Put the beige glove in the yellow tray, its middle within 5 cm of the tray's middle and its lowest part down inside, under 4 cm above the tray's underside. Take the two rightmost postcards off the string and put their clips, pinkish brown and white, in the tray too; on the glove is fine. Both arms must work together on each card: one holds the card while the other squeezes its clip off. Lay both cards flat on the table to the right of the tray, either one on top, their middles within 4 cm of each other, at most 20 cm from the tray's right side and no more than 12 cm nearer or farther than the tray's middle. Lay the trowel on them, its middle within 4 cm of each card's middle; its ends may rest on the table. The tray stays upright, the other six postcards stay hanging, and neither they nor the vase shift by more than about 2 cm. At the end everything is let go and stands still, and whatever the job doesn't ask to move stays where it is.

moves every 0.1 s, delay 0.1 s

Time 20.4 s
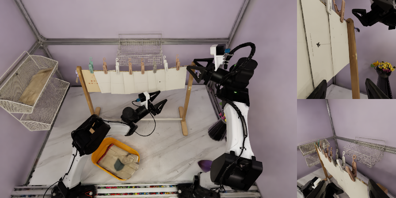C551 R547597380418498557556513582066 L521646379579456543547499412060

R501494491504498499500 L499498499
R501494492503499499500 L499498500
R500496493 L499498499
R499498495 L499498499
R498498495 L499498499
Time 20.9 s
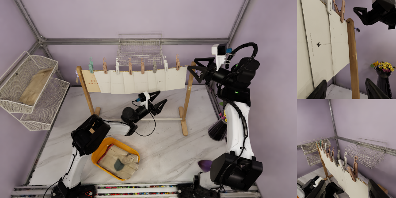C551 R548596378417498555555510583066 L521646379579456543547498412060

R499498496 L499498500
R499500498 L499498499
L500498499
R501503502 L499498499
R501504503 L499498500
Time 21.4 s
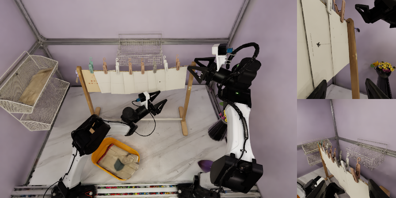C551 R547594377417497555555509583066 L521646379579456543547498412060

R501504502
R501503502
R501502502
hold
hold
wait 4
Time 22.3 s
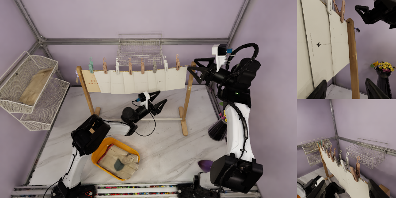C551 R547595377417497555555510583066 L521646379579456543547498412060

L507496507
L515492515501501500500
L523493517
L530505517498502502500
L534520514495502505500
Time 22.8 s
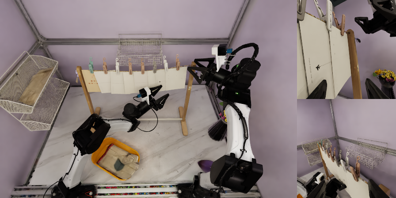C551 R547595377417498555555510583066 L524636382576449540547501412060

L537525511494501506500
L529523507494501506500
L519521507495500505500
L510519507496499505500
L506517504492503504495
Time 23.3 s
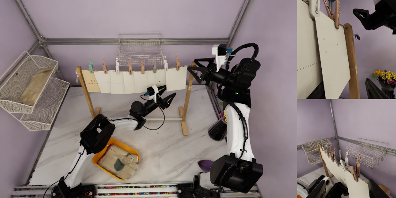C551 R547595377417498555555510583066 L532638383578451539545500411060

L504517500487508503495
L503515497483512502494
L501511493481514501494
L500502489482515500494
L498494487484515499494
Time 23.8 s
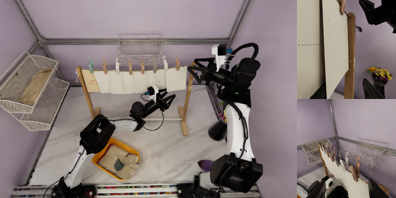C551 R547595377417497555555510583066 L533644381583459539534481408048

L498492489488513499494
L497493489488513499494
L496494489487513499494
L496494490489512499494
L498495492492509500494
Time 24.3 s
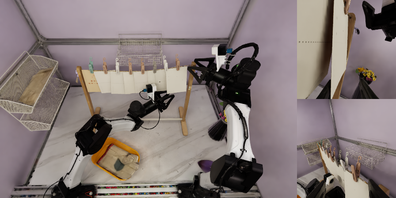C551 R547595377417497556555510583066 L533642379586461534522467408039

L498496495496506500494
L498496496498504501494
L499496496500503501494
L499496496500503501494
L499496496500502501494
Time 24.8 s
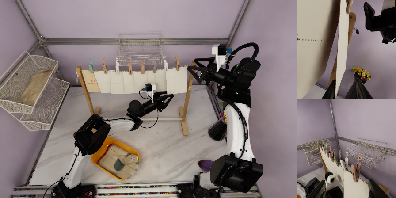C551 R547595377417497556555510583066 L532642378587462532518464409028

L499496497501501500494
L499497499501500500494
L499497500501500500494
L499498501501499500494
L499498500501499499494
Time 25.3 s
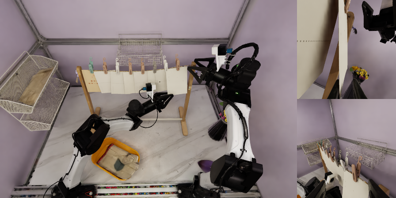C551 R547595377417497556555510583066 L532642377588463531517464408016

L499498500501499499494
L499498500501499499495
L499498500501499499495
L499498500501499499495
L499498500501500499495
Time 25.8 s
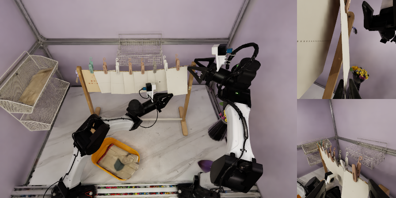C551 R547595377417497556555510583066 L532642377588463531517464408004

hold
hold
L500498500
L500497500
L499498500
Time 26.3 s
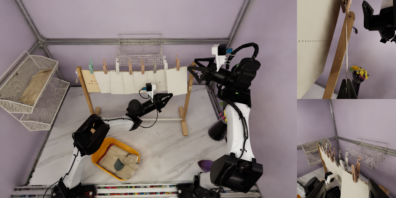C551 R547595377417497556555510583066 L532642377588463530516464408000

L499497500
L500498500
L499497500
L499498500
L499498500
L499497500
L499498500
L499498500
L500498500
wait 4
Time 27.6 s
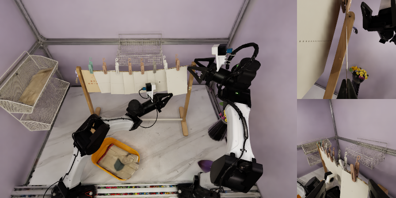C551 R547595377417497556555510583066 L532641377588463530516464408000

hold
R491489509499496501500
R482478518499493503500
R472480526497491503500
R464490527494490504500
R471500522493493503500
R472502523492494503500
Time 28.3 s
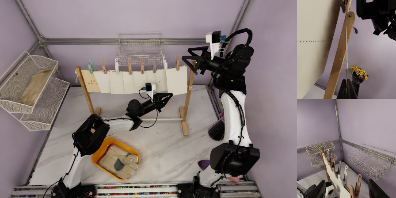C551 R537587387411496546545511588066 L532641377588462530516464408000

R471502524492494502500 L500502501
R472501521493494502500 L500502501
R470507523492493501500 L500502501
R469511525491492500500 L500502501
R476519519492493497500 L500502501
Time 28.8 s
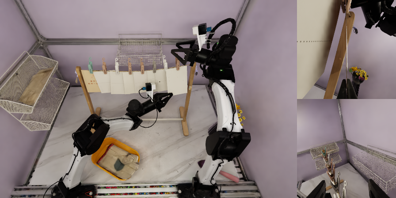C551 R528586395408496539538515591066 L532641377588462530516464408000

R485530511491495494500 L500502501
R494537503491497492500
R496536499493496491500
R497528498495496493500
R497522499496497496500
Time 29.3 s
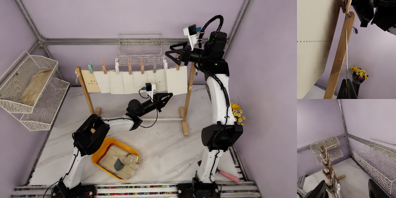C551 R525594398407507536536518591066 L532641377588462530516464408000

R497516499496497498460
R497511499498498499460
R497509500498498499465
R497508500498498499485
R498507501498499500490
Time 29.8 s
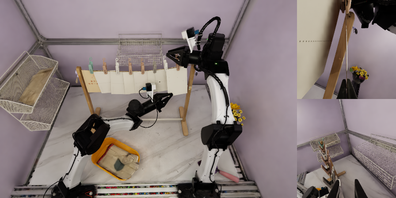C551 R525596398407508535536518591016 L532642378588463530516464408000

R498506501 L499497499
R498506501 L499497499
R498506501 L499497499
R500505504497507500507 L499497499
R501504508497514499500 L499497499
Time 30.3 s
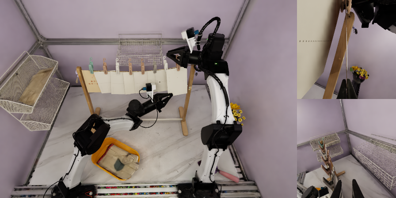C551 R524596398407508535536517592016 L532642378588463530516464408000

R502500510496519499500 L499497499
R504496512496521500500 L499498499
R504489509498516503500 L500497499
R505480505501511505500 L499498499
R507466501505506509500 L500498499
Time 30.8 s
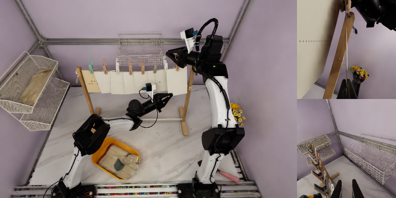C551 R525597401414509551552522583016 L532642378588463530517464408000

R508453497509504512500 L500498499
R506456495510503510500 L500498498
R505464493510502507500 L500498498
R504470491509502504500 L500498498
R504474490508502502500 L500498498
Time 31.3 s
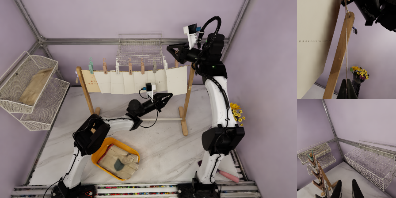C551 R525592403415502552551525582016 L532642378588463531517464408000

R504475489508501502500 L500498499
R504476489507501501500 L500498499
R504477489507501501500 L500498499
R503481490506501500500 L500498499
R502486493504501500500 L500498498
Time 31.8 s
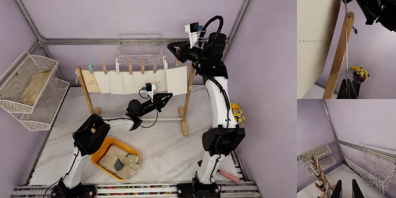C551 R526587401415498553551521583016 L532642378588463530517464408000

R501492497 L500498499
hold
R501503503 L500498499
R501505503 L500498499
R500505503 L500498499
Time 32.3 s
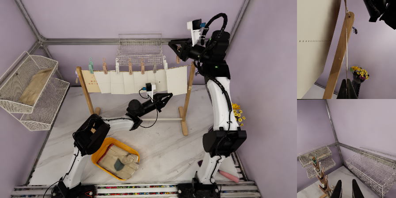C551 R526584400415497553552519583016 L532642378588463530517464408000

R500505503
R499505503
R499505502
R499504502
R499503502
R499503502
R499503502
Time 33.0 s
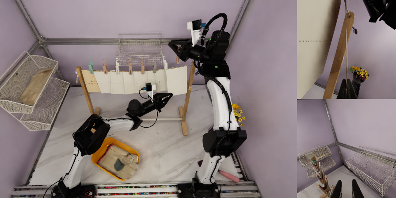C551 R526585400416497553552520583016 L532642378588463530517464408000

R500502502
R500502502
R500502502
R500502502
R500502502
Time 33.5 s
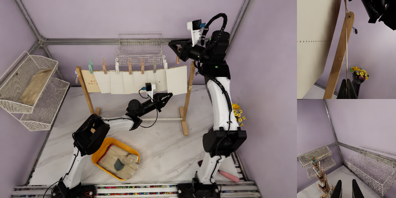C551 R526585400416497554552520583016 L532641378588462530516464408000

R500502502
hold
hold
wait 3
R502499485501500498500 L500507489
R504499472501500495500 L501513479
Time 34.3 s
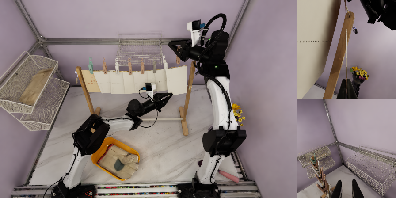C551 R526587400416498554552521583016 L532642377588463530516464408000

R506500453501500492500 L499521463498499501500
R509494437503500490500 L500525451497498501500
R508496429504499489500 L501543449487497506500
R505503431504498488500 L500558455477495510500
R502519440500497488500 L498569465468493514500
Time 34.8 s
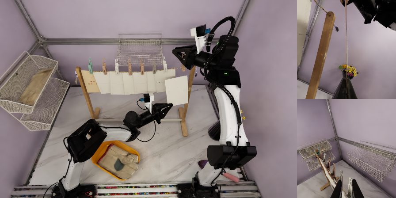C551 R530585379417506556556510582016 L530645354587463532516460410000

R500531450498497489500 L496572471463491516500
R499539458496497490500 L495575475459491517500
R498540462496497491500 L495581476457491519500
R497537463497497492500 L495588476455491521500
R497535464499498493500 L494592474455491523500
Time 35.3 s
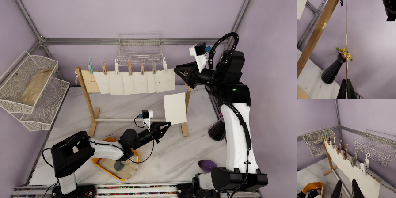C551 R529596366417517553555508583016 L528654339588483545523434429000

R497534464499498493500 L491595472454491524500
R496534465500498493500 L489596469455491524500
R497533467500498492500 L486598468455490525500
R496535467499498492500 L484600465455490526500
R495535467499498493500 L481602464457491527500
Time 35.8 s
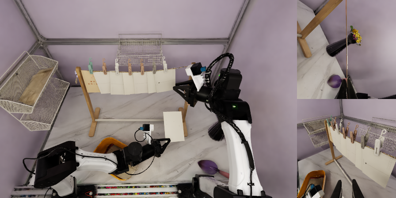C551 R529610353419526552555503584016 L527672323586519547536412470000

R494536466498498493500 L478602463459491527500
R495531471498498494500 L477601473467491524500
R496524476499498495500 L478599481475492521500
R498517485499499497500 L479594491483493519500
R498512490 L481592496488495518500
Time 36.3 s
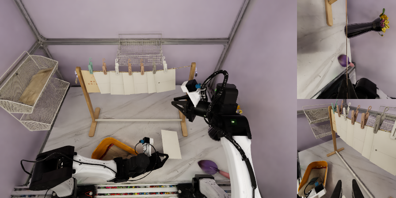C551 R528619346420531551554500584016 L525690314581541542547412497000

R498508493 L483571497492496514500
R498506493 L485552498495497511500
R497506493 L487541498496497510500
R497505493 L487540498496497511500
R498504494 L485544498496497513500
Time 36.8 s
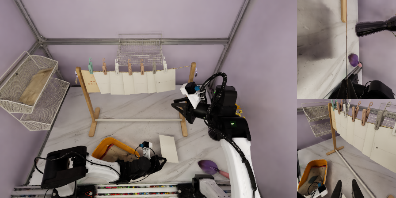C551 R528620345420532551554500584016 L525696314580543542548412500000

R499502496 L485545498496497513500
R499501498 L485541498496498513500
L488531498497499510500
L493516499498499506500
L497507500
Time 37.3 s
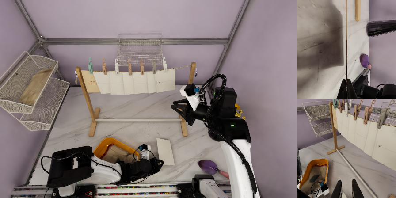C551 R528620344420532551554501584016 L521707313574553541556418504000

L498503500
L499502500
hold
hold
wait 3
L500500498500500500524
